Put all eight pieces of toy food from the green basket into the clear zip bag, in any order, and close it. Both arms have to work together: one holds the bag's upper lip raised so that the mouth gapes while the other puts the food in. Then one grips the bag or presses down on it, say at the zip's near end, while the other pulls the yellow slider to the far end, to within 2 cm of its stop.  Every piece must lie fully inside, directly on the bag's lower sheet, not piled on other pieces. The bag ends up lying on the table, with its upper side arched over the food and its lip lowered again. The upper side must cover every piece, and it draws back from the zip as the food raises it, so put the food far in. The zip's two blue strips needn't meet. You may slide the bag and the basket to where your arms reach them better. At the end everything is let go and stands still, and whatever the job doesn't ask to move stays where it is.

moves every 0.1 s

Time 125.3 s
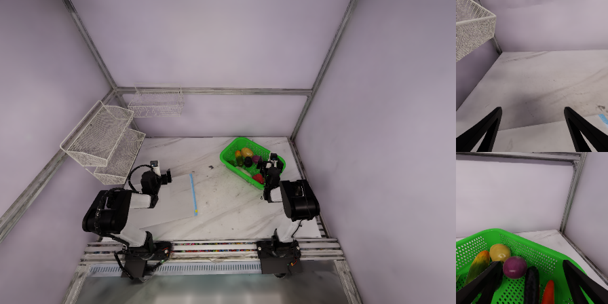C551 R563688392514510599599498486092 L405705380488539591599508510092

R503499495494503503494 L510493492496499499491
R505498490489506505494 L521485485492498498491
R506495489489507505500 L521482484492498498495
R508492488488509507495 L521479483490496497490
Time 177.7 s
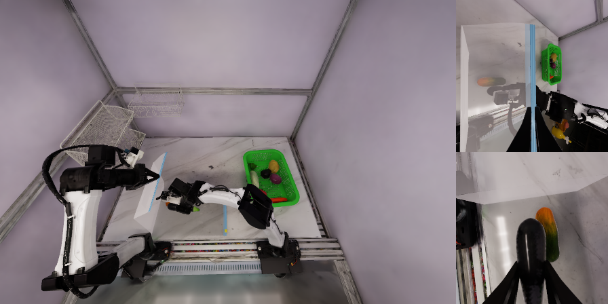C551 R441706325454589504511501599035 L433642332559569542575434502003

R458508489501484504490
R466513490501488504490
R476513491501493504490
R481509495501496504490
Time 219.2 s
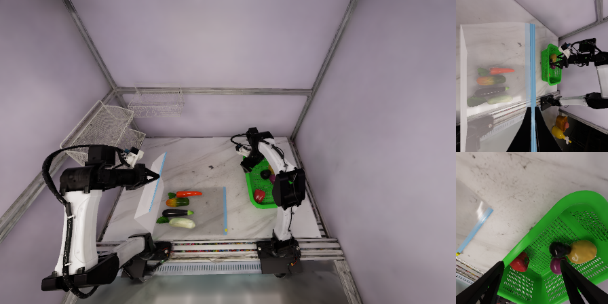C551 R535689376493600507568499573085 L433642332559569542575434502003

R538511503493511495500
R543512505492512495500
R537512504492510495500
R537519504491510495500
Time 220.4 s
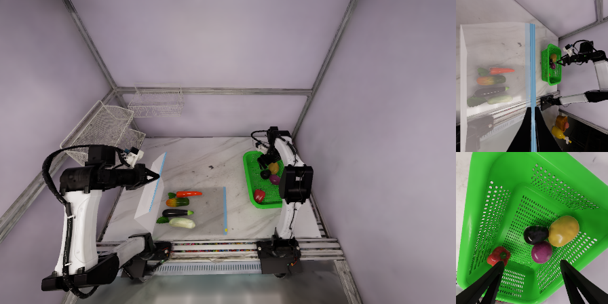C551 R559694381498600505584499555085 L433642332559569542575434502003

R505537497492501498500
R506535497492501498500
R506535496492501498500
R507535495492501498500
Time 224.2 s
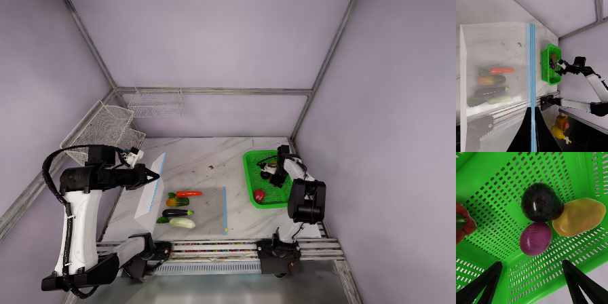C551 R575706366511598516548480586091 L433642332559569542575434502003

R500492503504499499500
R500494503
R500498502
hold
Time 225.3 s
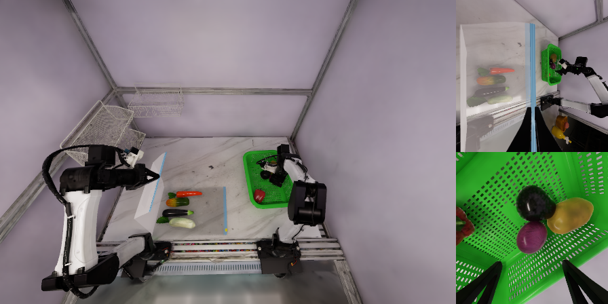C551 R574705367514597519551477583091 L433642332559569542575434502003

R497525511499516501500
R502527512500512501500
R503526510501508500500
R503524507500505500500
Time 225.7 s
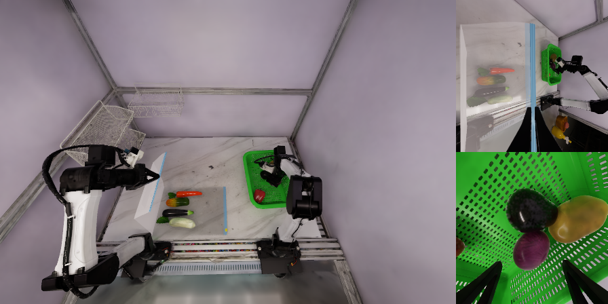C551 R574711370515597517559477578091 L433642332559569542575434502003

R502518505500503500500
R502516505
R502515504
R502516503
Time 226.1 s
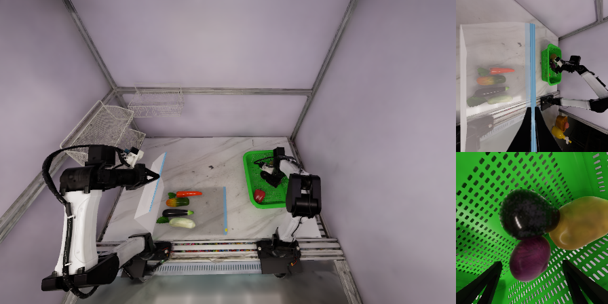C551 R574714371515597519559476577091 L433642332559569542575434502003

R502517502
R502517502
R503517502
R503515501
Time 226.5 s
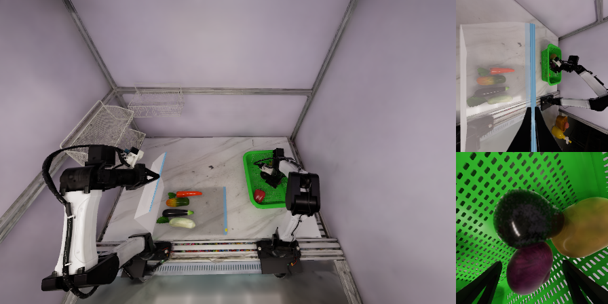C551 R575717372515597519559476577091 L433642332559569542575434502003

R502512500498502501495
R502509500498502501495
R502508500498502501491
R501508500498502501491
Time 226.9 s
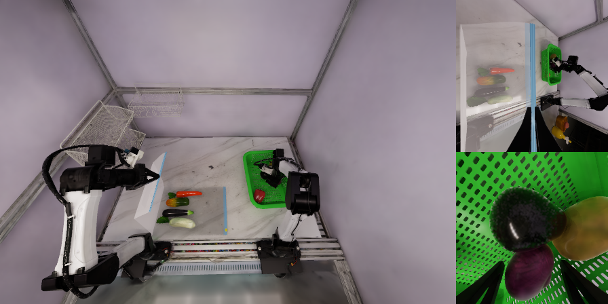C551 R575718372515597518559476577082 L433642332559569542575434502003

R501508500498502501491
R501506500499502501491
R501502501500501500491
R500499502501501500491
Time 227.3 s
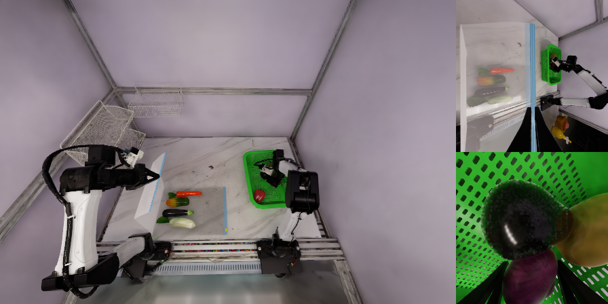C551 R575720372515597517560477576069 L433642332559569542575434502003

R500499501500500500491
R499500500500500500491
R499499500500500500491
R500500500500500500491
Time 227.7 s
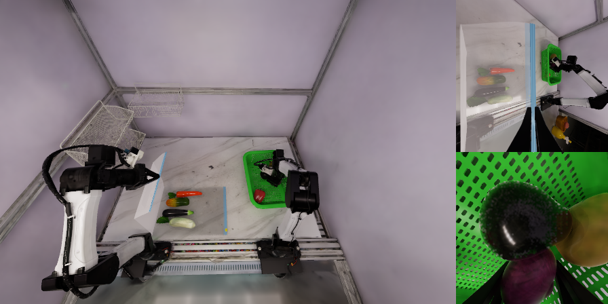C551 R575720372515597517561477576063 L433642332559569542575434502003

R499499500500500500491
R499499500500500500495
R500499500500500500495
R499500500500500500495
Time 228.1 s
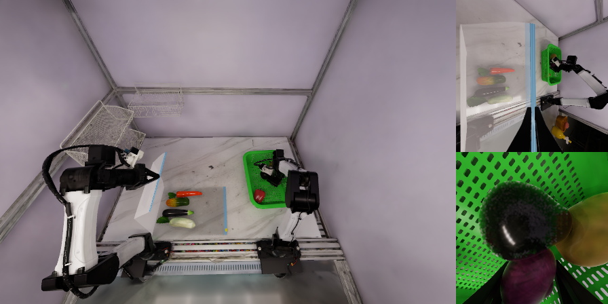C551 R575720372515597517561477576062 L433642332559569542575434502003

R499500500500500500506
hold
hold
R500486500
R500472500
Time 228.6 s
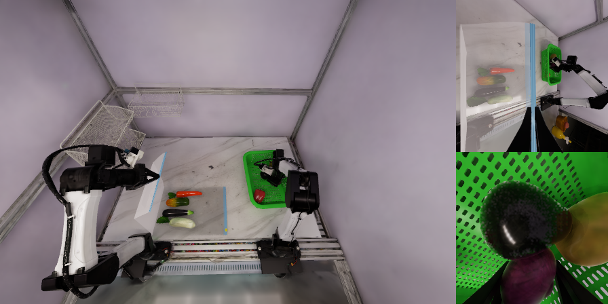C551 R575719372515597516561478576062 L433642332559569542575434502003

R500450500
R500433499
R499420496
R498417492
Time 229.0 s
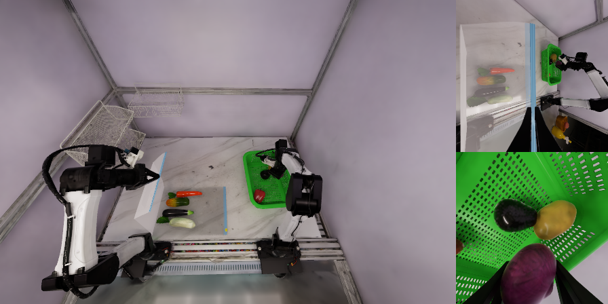C551 R575701376515597520561475575062 L433642332559569542575434502003

R485438482497494500500
R471461474495488500500
R464479469494485500500
R459487472495483500500
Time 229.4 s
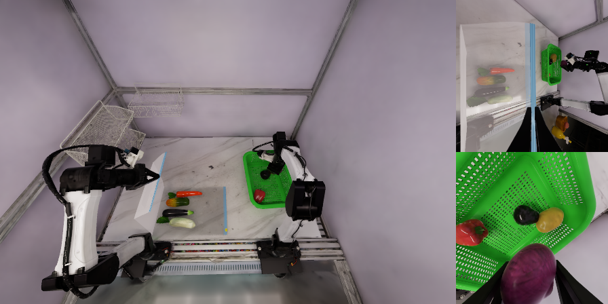C551 R567688373513597519554476581062 L433642332559569542575434502003

R460491476498482499500
R460494477499482499500
R459496477499481499500
R460495480500482500500
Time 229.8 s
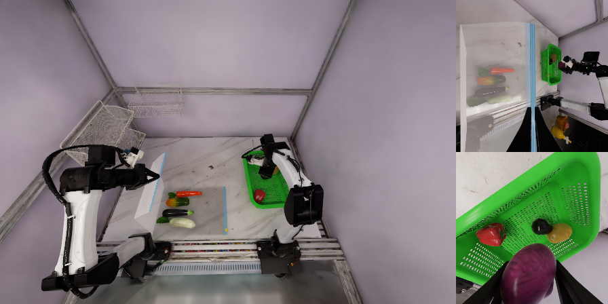C551 R553687367510597520538478590062 L433642332559569542575434502003

R461496480500482500500
R461496480500482500500
R461496480501481500500
R461496481501482500500
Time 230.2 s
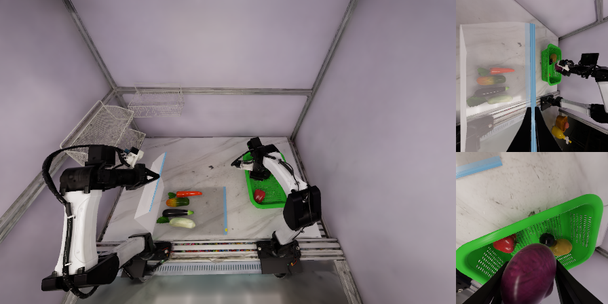C551 R539687363506598521520478595062 L433642332559569542575434502003

R461496481501482500500
R460496482501482500500
R461497483501482500500
R461499484501481500500
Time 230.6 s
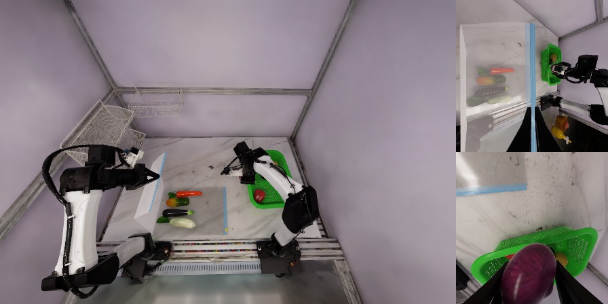C551 R525687357502598522502478598062 L433642332559569542575434502003

R461500486501481500500
R460502488501482500500
R458505490501482500500
R457507491502481501500
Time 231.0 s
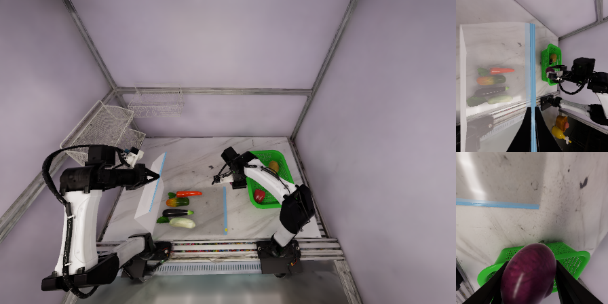C551 R512689351499598521484479596062 L433642332559569542575434502003

R457507491502481501500
R457507491502481502500
R455508492502481502500
R455509492501481502500
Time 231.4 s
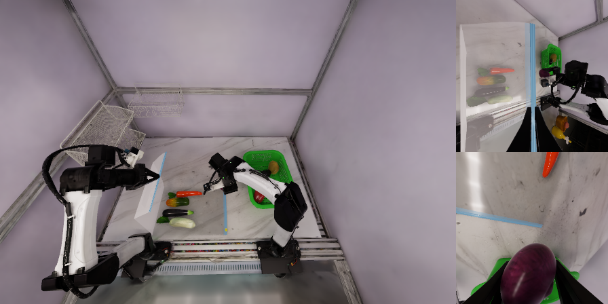C551 R499692347496598521466479592063 L433642332559569542575434502003

R454509491501481502500
R453509490501480503500
R454509489501480503500
R454509489501480503500
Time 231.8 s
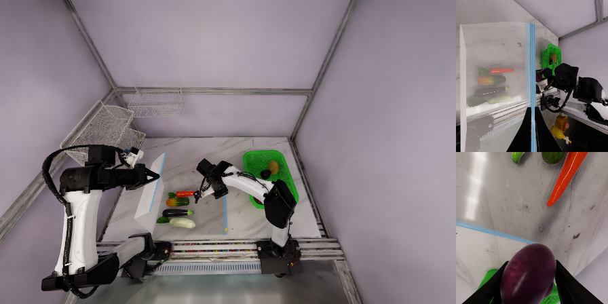C551 R486696343492598520450479584063 L433642332559569542575434502003

R453509489500480503500
R453509489500480503500
R454511488500480502500
R455514487500480502500
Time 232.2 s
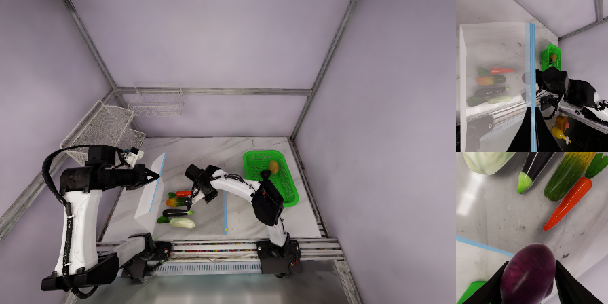C551 R472700340488598518435479573063 L433642332559569542575434502003

R456516487500481502500
R469512491500486502500
R477518494500490502500
R484521497500493502500
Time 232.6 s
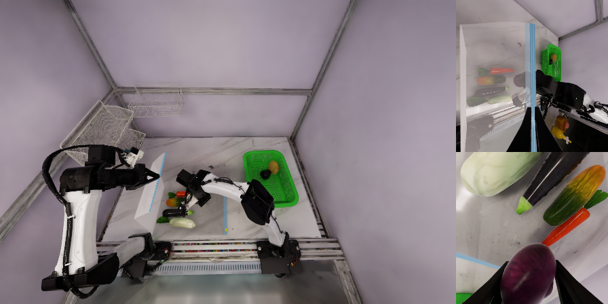C551 R464706337486598516427479565063 L433642332559569542575434502003

R484526498500495502500
R486528497499495502500
R490525495499495501500
R493521496499496501500
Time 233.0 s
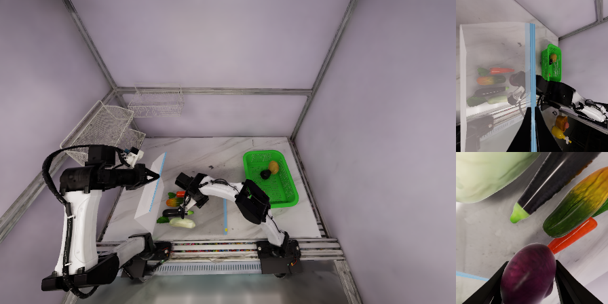C551 R461712337485597516426478564063 L433642332559569542575434502003

R495517496499497501500
R496516496499497501500
R497517495499497500500
R497517495499497500500
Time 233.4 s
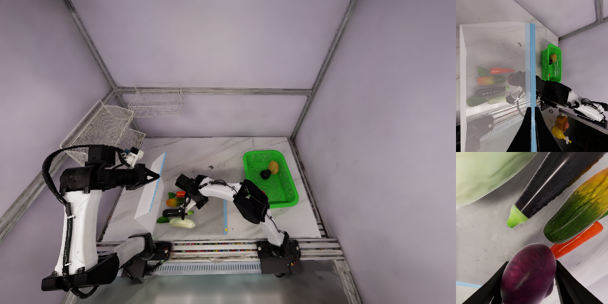C551 R460716338484597517426477563063 L433642332559569542575434502003

R498516495499497500500
R499516495498497500500
R499513496498497500514
R499510496499497500511
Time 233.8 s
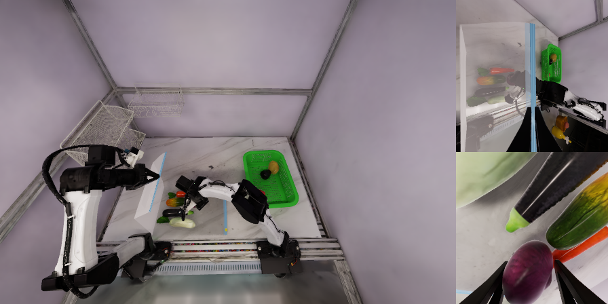C551 R459718337484597517426477563071 L433642332559569542575434502003

R499508496499497500506
R500507496499497500500
R500507496499497500500
R500507495498497500500
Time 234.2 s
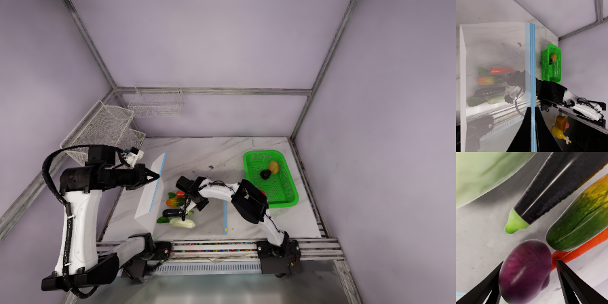C551 R459719337483597516425477562073 L433642332559569542575434502003

R500506496
R500503497
R500502498
R501502498
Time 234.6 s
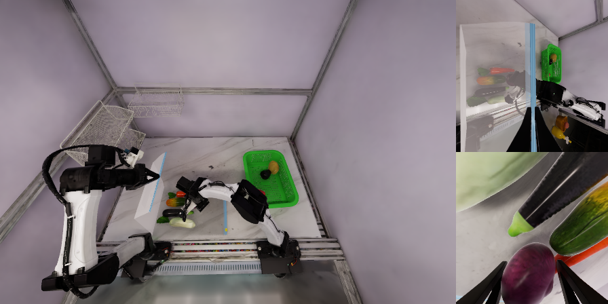C551 R459720337483597515424477561073 L433642332559569542575434502003

hold
hold
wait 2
R504481497500501499500
R508462495
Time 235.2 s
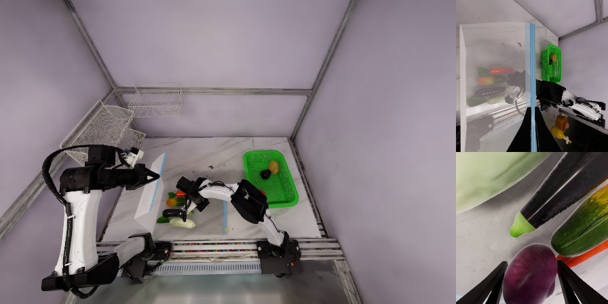C551 R460720336484598514424479561073 L433642332559569542575434502003

R515452496500509500500
R520443501500517502500
R523443505501524503500
R525449509501529502500
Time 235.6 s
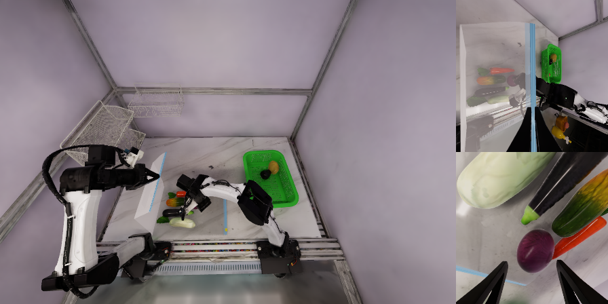C551 R464710334486598513431481570073 L433642332559569542575434502003

R526457511501531501500
R528462513501532501500
R529461513501532501500
R529459512502532502500
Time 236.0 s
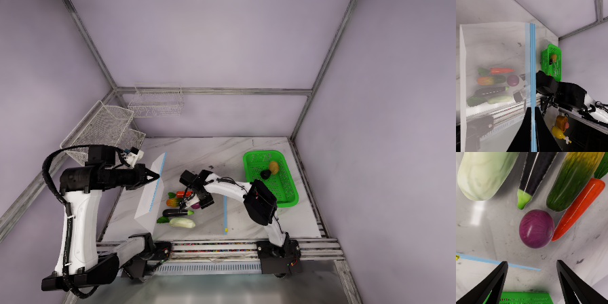C551 R471705336492599514452484587073 L433642332559569542575434502003

R528458513502532502504
R529459512502532503500
R529462513502532503500
R531465513502532502500
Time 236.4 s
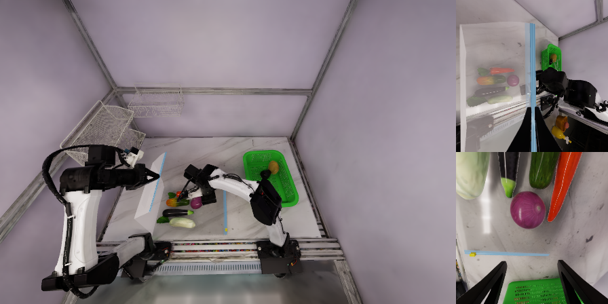C551 R478699338496599514478486597077 L433642332559569542575434502003

R531469514502532502500
R531471515503532503500
R532473515503532503500
R533475515504531503500
